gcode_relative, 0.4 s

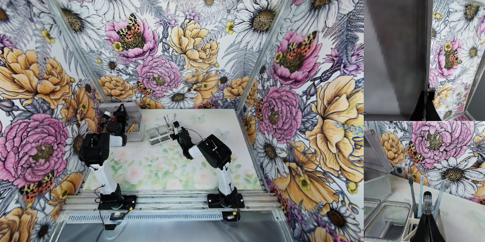R 443 -6 151, 91 41 -6, 42 -90 10, 6. L 520 336 275, 93 5 35, -35 -2 93, 3. Camera -149 -51 902, 65 -1 -76, -1 -100 0

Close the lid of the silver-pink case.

T1 G91 G1 X0.0 Y0.0 Z0.0 A0.0 B0.0 C0.0 S0.0
T2 G91 G1 X-6.8 Y-1.3 Z-1.9 A0.0 B0.0 C0.0 S0.0
